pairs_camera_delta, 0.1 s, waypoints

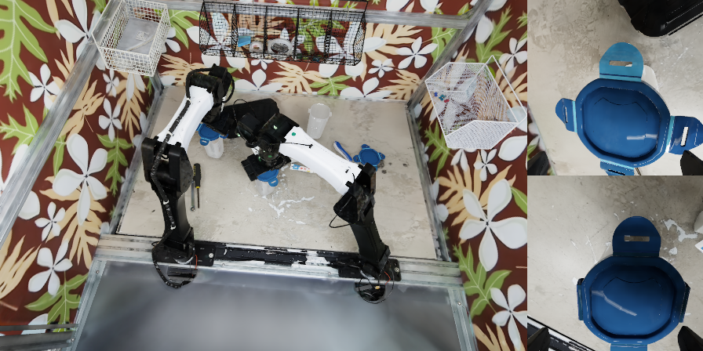R 2 -17 880, -9 36 93, 87 -43 25, 93. L -186 -169 946, -23 24 94, 91 39 12, 93. Camera 944, 2 -47 -88

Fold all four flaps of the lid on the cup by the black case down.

R: position x=+5 y=-3 z=+0 rotation rx=+0.6 ry=+0.5 rz=+0.7 grip=+1 | L: position x=+1 y=+1 z=+2 rotation rx=+0.0 ry=-0.2 rz=+0.7 grip=+1
